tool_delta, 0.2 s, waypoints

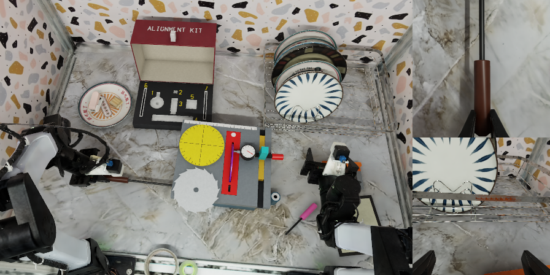R 360 799 330, 17 26 95, 99 -5 -16, 93. L -280 832 270, 44 90 -5, -11 0 -99, 17. Camera 887, 1 90 43, 100 -1 0

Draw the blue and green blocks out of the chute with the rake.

R500500500500500500500 L502504506500502500483
